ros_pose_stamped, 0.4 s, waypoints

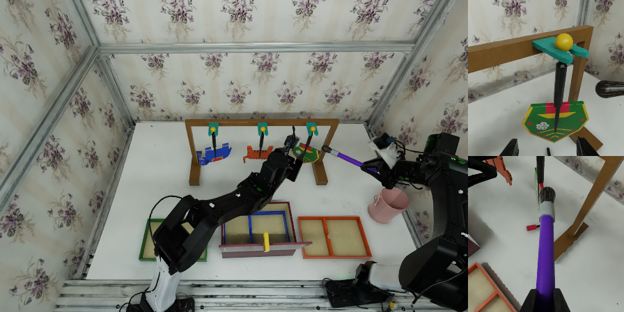R 300 -354 252, 64 45 -62, 62 -78 6, 15. L 397 -157 222, 73 -65 -18, -66 -75 1, 46. Camera -109 95 891, 61 -6 -79, -10 -99 0
right_pose: {position: {x: 0.2997, y: -0.3539, z: 0.2517}, orientation: {x: -0.847, y: -0.308, z: -0.418, w: 0.116}}
right_gripper: {position: 0.0145}
left_pose: {position: {x: 0.3966, y: -0.1571, z: 0.2216}, orientation: {x: 0.720, y: -0.269, z: 0.596, w: 0.232}}
left_gripper: {position: 0.0456}

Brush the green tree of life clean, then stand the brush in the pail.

right_pose: {position: {x: 0.3250, y: -0.3804, z: 0.2649}, orientation: {x: -0.781, y: -0.441, z: -0.429, w: 0.106}}
right_gripper: {position: 0.0000}
left_pose: {position: {x: 0.3948, y: -0.1672, z: 0.2238}, orientation: {x: 0.685, y: -0.302, z: 0.608, w: 0.266}}
left_gripper: {position: 0.0458}
